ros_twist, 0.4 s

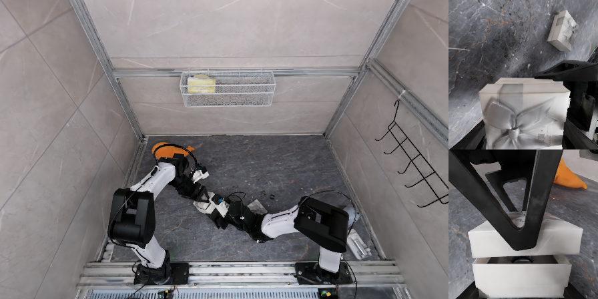R 232 116 85, 52 74 -42, 82 -57 1, 68. L 261 163 119, -14 -59 -80, -45 -68 58, 73. Camera -122 67 901, 64 0 -76, 0 -100 0

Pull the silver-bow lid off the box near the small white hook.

right_twist: {linear: {x: 0.008, y: -0.003, z: 0.002}, angular: {x: 0.01, y: 0.00, z: -0.02}}
right_gripper: {position: 0.066}
left_twist: {linear: {x: -0.003, y: 0.088, z: 0.028}, angular: {x: 0.24, y: -0.17, z: 0.01}}
left_gripper: {position: 0.070}
